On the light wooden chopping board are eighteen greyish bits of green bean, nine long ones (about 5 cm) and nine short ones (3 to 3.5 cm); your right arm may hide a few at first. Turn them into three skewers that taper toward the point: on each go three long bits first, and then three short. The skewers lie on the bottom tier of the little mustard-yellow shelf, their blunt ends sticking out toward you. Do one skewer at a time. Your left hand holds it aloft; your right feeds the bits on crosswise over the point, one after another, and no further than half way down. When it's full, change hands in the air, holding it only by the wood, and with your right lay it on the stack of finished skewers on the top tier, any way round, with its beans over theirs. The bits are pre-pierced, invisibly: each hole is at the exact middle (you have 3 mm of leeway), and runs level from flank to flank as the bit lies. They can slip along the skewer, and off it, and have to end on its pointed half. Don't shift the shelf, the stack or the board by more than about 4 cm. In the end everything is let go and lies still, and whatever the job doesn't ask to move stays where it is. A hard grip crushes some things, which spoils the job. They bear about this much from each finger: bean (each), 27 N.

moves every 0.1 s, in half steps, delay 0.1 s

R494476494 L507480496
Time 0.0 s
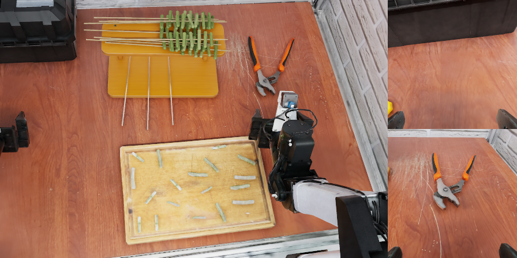C565 R572697353510542590599489494089 L409701346487547587599511509089

R491454487 L517458493
R478412473 L539426483
R469384464 L558404477
R450390434483502502500 L589416463506516494500
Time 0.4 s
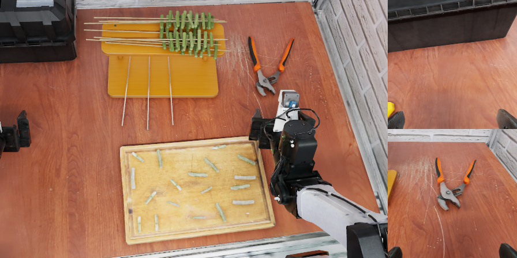C565 R568686349508539592599489497089 L415690344489544589599511507089

R439414405463504504500 L607442449508532489500
R430458376440504503500 L620474437506544485500
R433494356426508502500 L634490432505550484500
R440516344418510497500 L645486432508554485500
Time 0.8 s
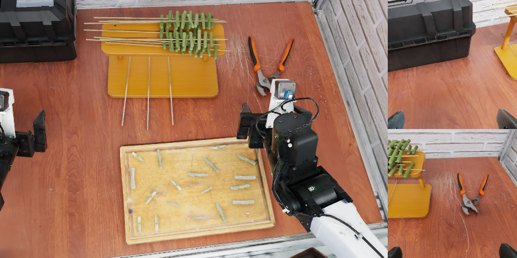C565 R551667337498550586600495505089 L433680336508537593599507489089

R447516335419512494500 L649478435511554483500
R454508336424516494500 L632476442512548484500
R458498339428518494500 L615476449512540484500
R471494354436518491500 L585474463511530487500
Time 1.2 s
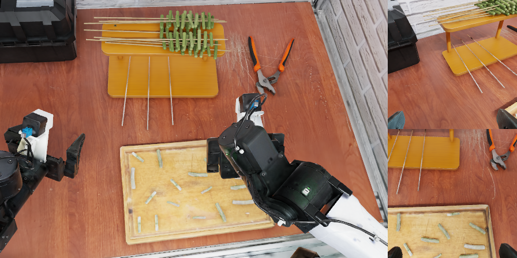C565 R533664314493577563599499511089 L455678326536531588592502462089

R479490370443518492500 L565470474512522489500
R494492396455518493500 L540472485510514490500
R498494417464516492500 L527478490510510493500
R508496443474512494500 L513484495508504493500
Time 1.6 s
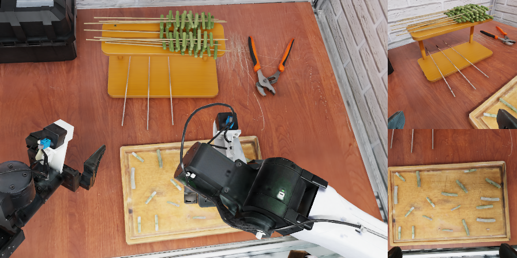C565 R526662298496590544600500508089 L463675323545527585588501453089

R510496460481510494500 L509488495504504495500
R513496474488508495500 L507490496504502495500
R511496483494504497500 L505492497
R510496490495504496500 L505492497
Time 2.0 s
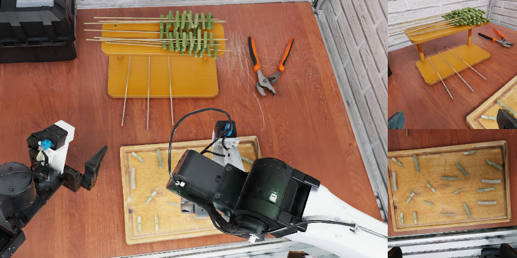C565 R526662294498593538600500505089 L464675322546525585588501452089

R510496493 L504492498
R510494493 L504494498
R509494495 L502494499
R507496496 L502496499
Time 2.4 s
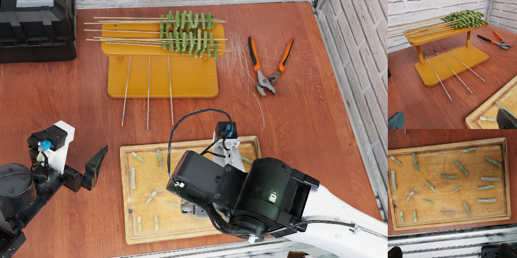C565 R527661293499593537600500504089 L465674322547524585588500452089

R505498497
hold
hold
hold
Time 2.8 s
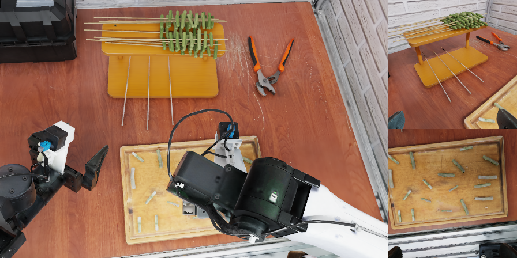C565 R527661293500593536600499503089 L465674322547523585588500452089

hold
hold
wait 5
R508518507496498500495 L506518515490492503460
R518534513491496500495 L514536529481486506460
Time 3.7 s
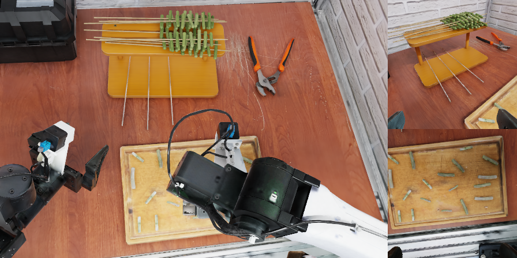C565 R527661293500593536600499503088 L465674322547524585588499452071

R536568524480490497494 L525564555466472509460
R547588531474486498494 L529578578458458511478
R550604537469480501494 L530590593450446513487
R545612537466474505494 L526600598445438516500
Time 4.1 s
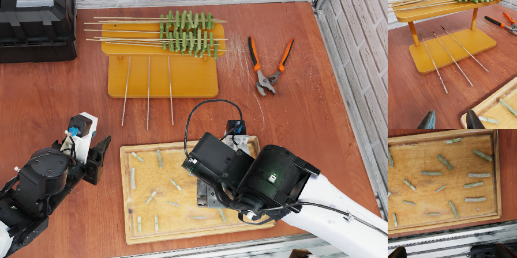C565 R537674298506597524600494502079 L473688331534546582593497463028

R543616541465472507494 L517596591450440516500
R539620542464468508494 L508602573454446516500
R528614539473470508494 L494592544463460516500
R522606531481472511494 L489578526471470514500
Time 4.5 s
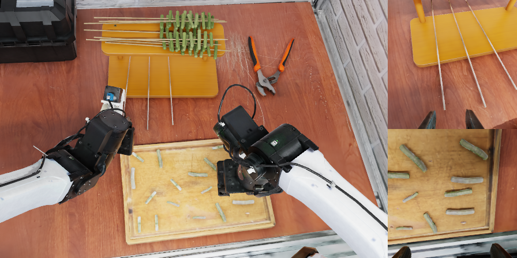C565 R547693304506600504599494508071 L479701346513564576599496487028

R511580524492478511494 L486554512479478511500
R506562519496482509495 L489536508485484510500
R501542515498488508500 L489524504491490509500
R500530509498490508500 L488518502493492508500
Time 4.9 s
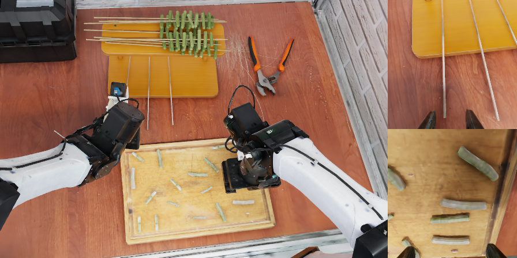C565 R549703307504600500599496516064 L479706348506569572600497494028

R501520502498494505500 L488516500495494507500
R501514497498496505500 L488516500495496507500
R501514493497496504500 L489514501495496507500
R502512492495498503500 L489514501495496507500
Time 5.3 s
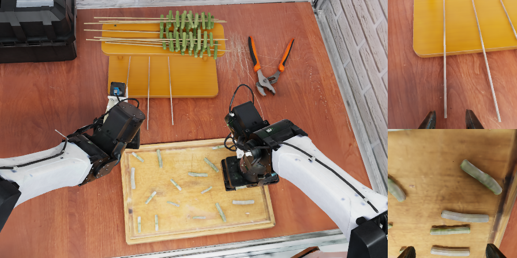C565 R549704309502600502598498518064 L479707348505570571600497495028

R503512489495498503500 L491512500495496507500
R503512489495498503500 L494506501498498505500
R504510491 L494502501
R502506495
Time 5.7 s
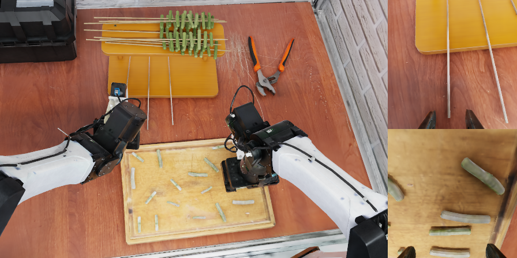C565 R549705308502600500598498518064 L478708348502571570600500496028

hold
hold
hold
hold
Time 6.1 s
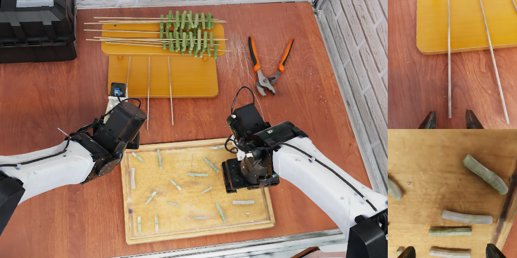C565 R549705308501600500598499519064 L478708348502571570600500497028

R501516497 L501516511
R500530496500498500500 L500530521
R498540496 L503540526
R496538502 L502534529
R493526508 L506516524504500495500
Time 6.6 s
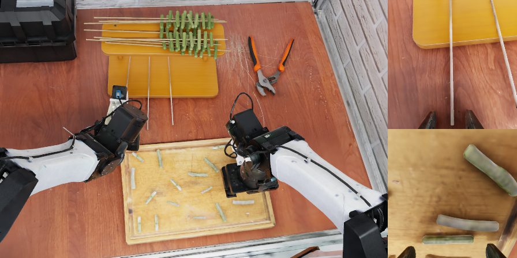C565 R550711306502600498598499519064 L477716350500573569600503497028

R493516508 L512504518506502494500
R493508508 L508502511
R495508507 L506502506
R495508507 L505502504
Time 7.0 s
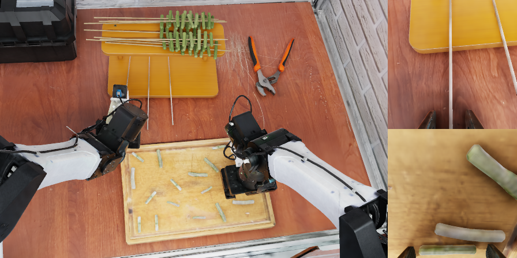C565 R550712306502600498598499519064 L478716351500571570600502498028

R494508506 L505502504
R494508506 L505502504
R494508506 L504502503
R495508507 L504502503
R495508507 L503502501
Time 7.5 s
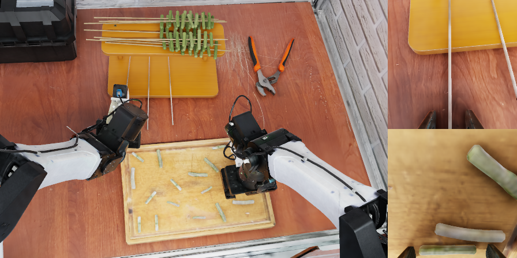C565 R550712306502600498598499520064 L478716352501571570600501497028

R495508507
R494508506
R494508506 L502506499
R495508507 L502508499
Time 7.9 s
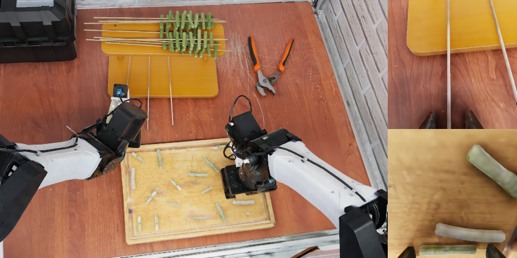C565 R550712306502600498598499520064 L478716352502571570600501497028

R495508507 L501508497
R495508507 L498508496
R494508506 L498508496
R494508506 L497508495
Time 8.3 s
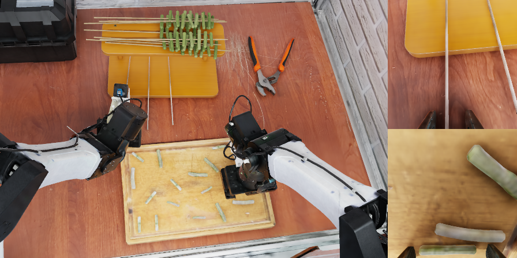C565 R550712306501600498598499520064 L479716352502570571600500496028

R494508506 L497508495
R495508507 L497508495
R495508507 L497508495
R495508507 L497508495
R494508506 L497508495
R494508506 L497508495
R494508506 L497508495
R495508507 L497508495
R495508507503500501495 L497508495498500501472
R495508507503498501495 L497508495498500501472
R497508506503498501494 L499508494496500500489
R496508505503498501494 L501506493
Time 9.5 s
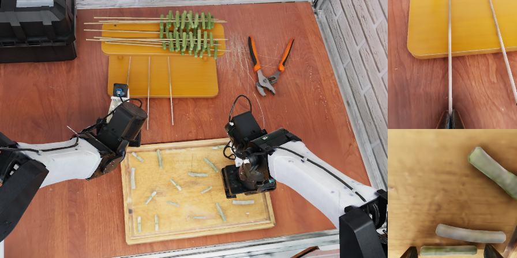C565 R550712306501600498598499520059 L478716353501570572600501497001

R496508505503500501494 L501508493
R496508502502500499494 L501506493
R496508502502500499494 L499506494
R498508501500500500494 L502506495
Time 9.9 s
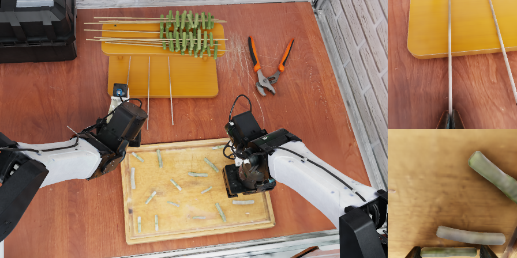C565 R550712307501600499598499520051 L478716353501570572600501497001

R500506500500500500494 L502504495
R500506500500500500494 L502504495
R499506498 L502504495
R499506498 L502504495
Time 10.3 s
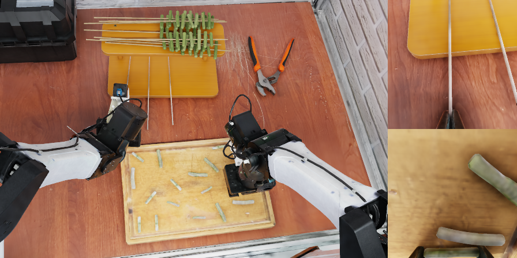C565 R550712307501600499598499520046 L478716353501570572600501497001

R499506498 L502504495
R499506498499500498507 L502492499
R499506498 L501480502
R499486498 L501458502
R500466500 L501434502
R489444506500490500500 L501410486
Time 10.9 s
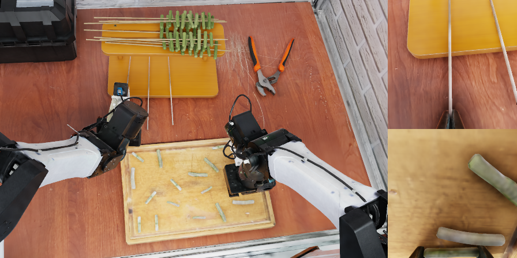C565 R550712307501600499598499520046 L478715352500572569600502497001

R475422513500480500500 L501390472
R455426522500448500500 L500394445507500496499
R441440521499420498500 L504402427512498493499
R434460520495400496500 L497418394513498495499
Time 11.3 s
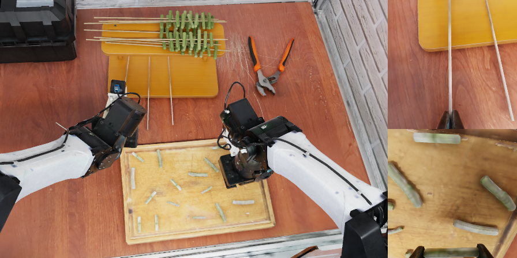C565 R543703312499600502593500538046 L477706344502575566600502494001

R432468521494390494500 L486424378514494497499
R428466528497386495500 L463426390516506496499
R426464531498384496500 L448428408517518493499
R428462530498382496500 L427440428517534493499
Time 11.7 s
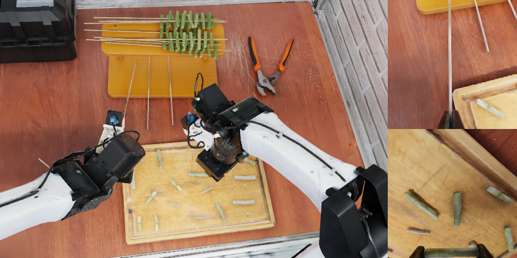C565 R531700318499600501560500580046 L474701322506576565599502488001

R429464529498382496500 L424450439514550492499
R430464527498380496500 L424456444513562495499
R429464525497380495500 L432460442513572495499
R438466520497390495500 L438464436514580497499
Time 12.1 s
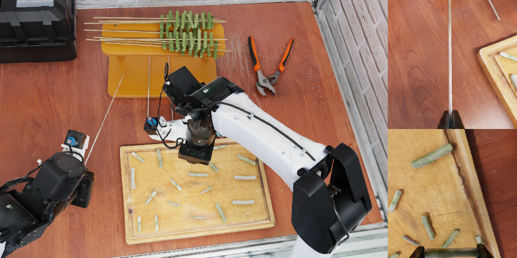C565 R516696327498600502501498600046 L454697310524574562594498466001

R446470514496400493500 L440472428512586498499
R465474503496420493500 L444478419511592499499
R477476499495436491500 L451480410511598499499
R491480491496454493500 L467478411512598498499
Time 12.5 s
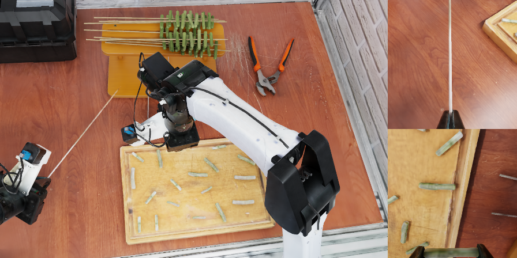C565 R508694331498600502463497593046 L438698299540577550582494443001

R497482490496468493500 L476462422520596496499
R504484486496480493500 L481456440527586495499
R503484489496488493500 L480458451529572495499
R503486489497492495500 L490462465530560497499
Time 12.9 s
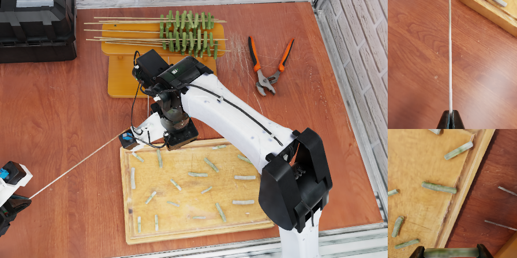C565 R508694331498600501455498589046 L433697292555576536565490424001

R503486489497494495500 L500466475530546500499
R505486488497496495500 L511470487527534504499
R505486488497498495500 L510472497523522504499
R503488489 L505476504518512504499
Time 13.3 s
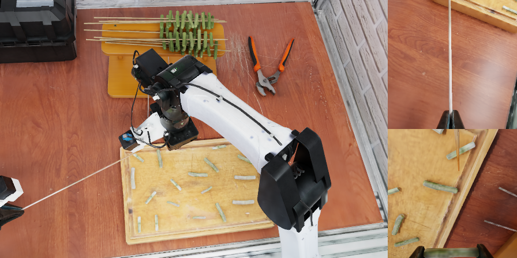C565 R508693330499600501453499588046 L432696287562572530550492414001

R502494492 L502478508515508503499
R504498495 L500478509514504504499
L499480510514504504499
L499482507511502503499
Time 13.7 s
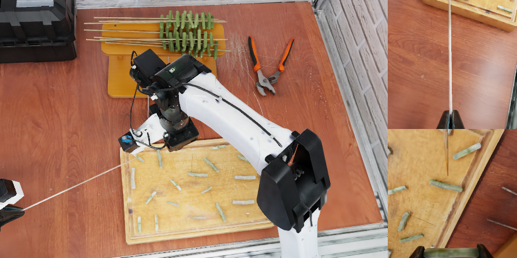C565 R508692329501600499453501588046 L432694288562572531548496412001

L500488504507502501499
L501494502
hold
hold
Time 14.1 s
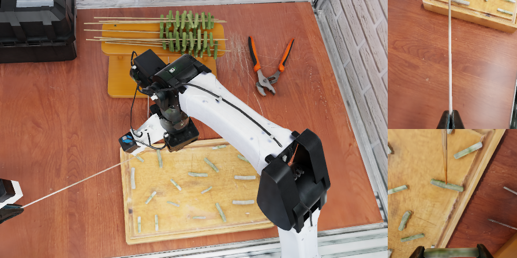C565 R508692329501600499453501588046 L433693288563571532547499412001

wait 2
R481502494
R461504487
R451506481
R450506475
R467504481
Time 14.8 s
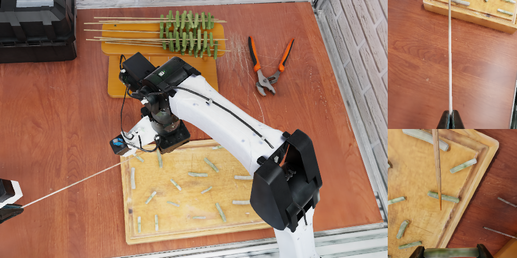C565 R502693327501600500451500587046 L433693288563571532547499412001

R480502488
R492500493
R497500495
R497500495
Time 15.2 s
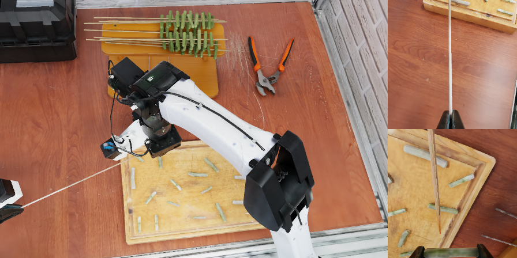C565 R499694326500600500453500588046 L433693288563571532547499412001

R497500495
R499500494
R499500494
R500500496
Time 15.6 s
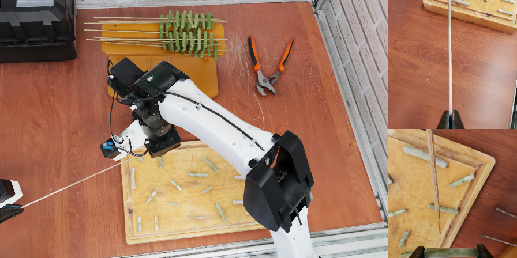C565 R499694326501600500453500588046 L433693288563571532547499412001

hold
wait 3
R495500496
R491500491
R489500488
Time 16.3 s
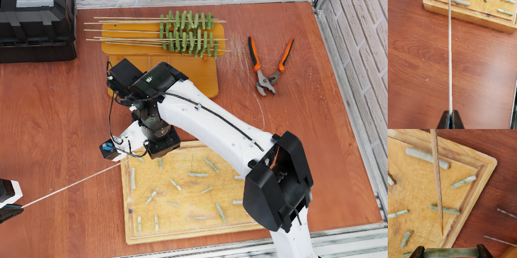C565 R499693325501600500453501588046 L433693288563571532547499412001

R488500486
R489500488
R489500488
R489500488
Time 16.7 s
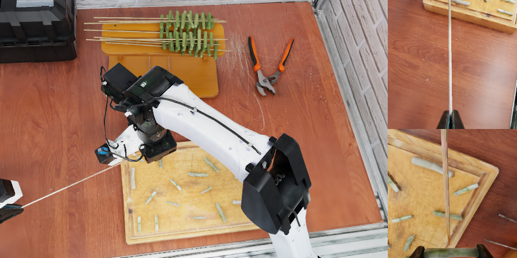C565 R497693322501600500453501588046 L433693288563571532547499412001

R489500488
R489500488
R489500488
R482500487497502504500
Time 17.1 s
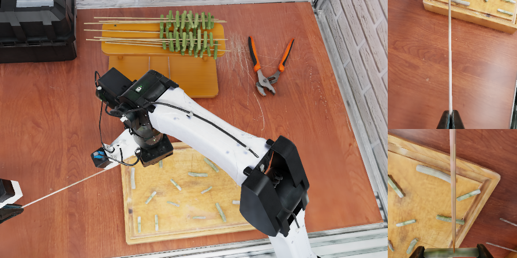C565 R496693321502600500453500588046 L433693288563571532547499412001

R471500484497500506500
R453500476495500512500
R437502468492498515500
R413500456489498522500
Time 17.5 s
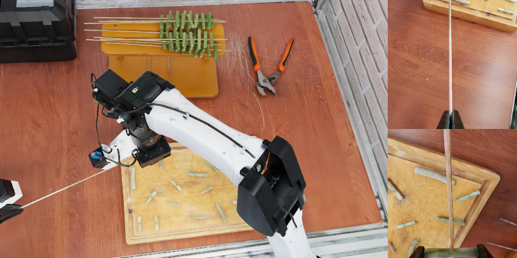C565 R493694320502600500454501589046 L432693288562572532547499412001

R390498444486496528500
R392498443486498528500
R402502449484502525500
R420502457486502521500
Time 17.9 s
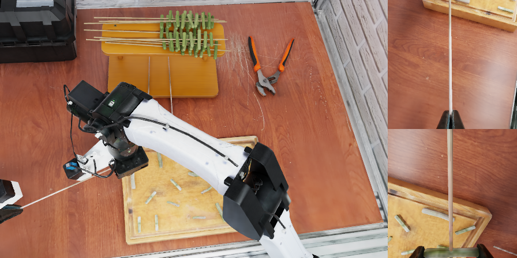C565 R478694312492600496452500588046 L432693288562572532547499412001

R430502463488502520500
R451500472490502515500
R458498477490500515500
R466498480491500512500
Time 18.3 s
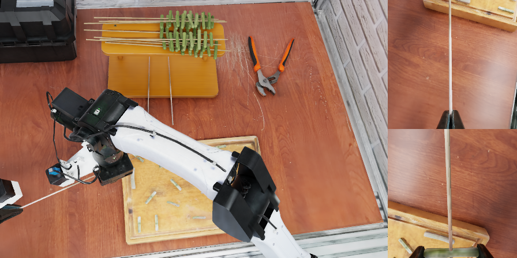C565 R472694310488599494453500588046 L432693288562571532547499412001

R476500486494500510500
R479500486493498508500
R479500486493498508500
R481500485493498508500
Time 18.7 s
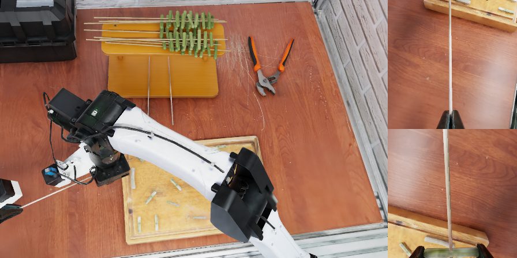C565 R472694309487599494454500589046 L432693288562571533547499412001

R483502486495498507500
R484502488495498507500
R487502489494498506500
R492502489496498505500
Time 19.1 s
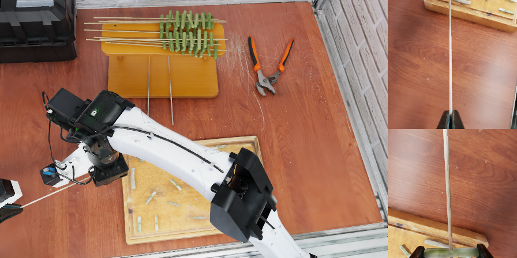C565 R470694309485599492454500589046 L432693288562571533547499412001

R496504493
R501504497
hold
hold
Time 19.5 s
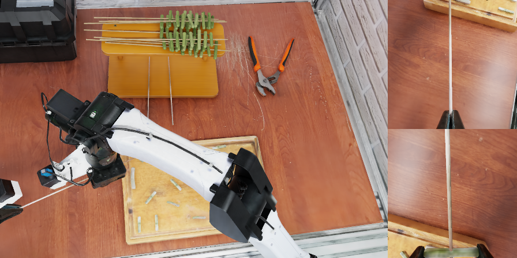C565 R469695308483598491453500588046 L432693288562571532547499412001

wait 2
R503498501
R503496501
R503496501
R503496501
R503496501
R503496501
R503496501
R503496501
R503496501
R503496501
R503496501502500499523
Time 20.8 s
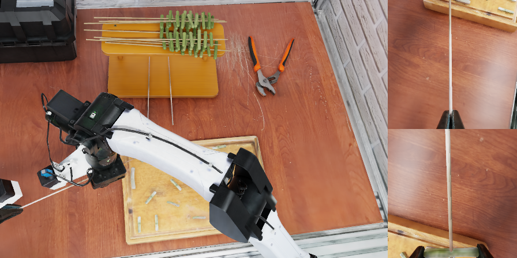C565 R469695308484598491453501588046 L432693288562571532547499412001

R503496501502500499523
R502496504502500499514
R501496511 L495508496497500506499
R500496513 L494508494497500506499
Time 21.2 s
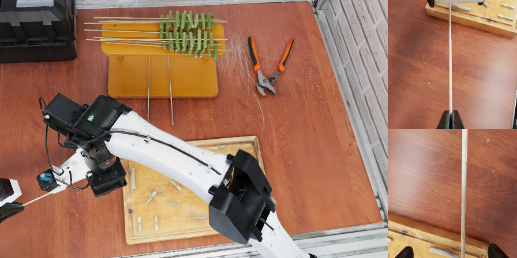C565 R469695306485598490452502588068 L433692289564569534548499412001

R500496513 L494508494497500506499
R502486517 L494508494497502506499
R505474518 L494508494497502506499
R512454523 L495508496498502505499
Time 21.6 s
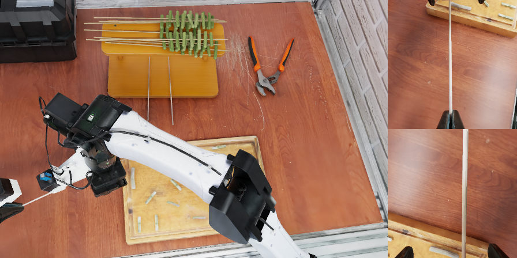C565 R469693307484598490452501588068 L433692289563570534548499412001

R521442525 L496506497
R548448522498512496500 L499504498
R575464516495526491500
R621490505491554487500
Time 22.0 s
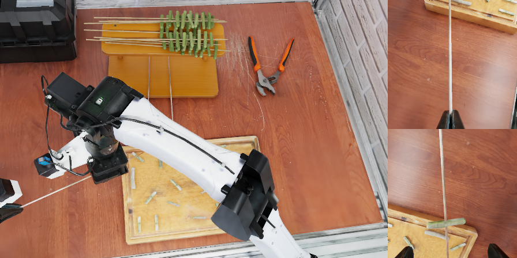C565 R473685311482598492456499590068 L432693288562571533548499412001

R646488505493578488500
R649494510498594492500
R632502521504604495500
R618528525504608495500
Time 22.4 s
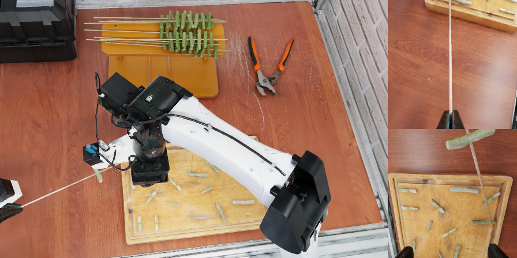C565 R499683309488599492495508600068 L432693288562571533548500412001

R611548524502610492500
R606554524504610491500
R607552526505610493500
R609550525507610492500
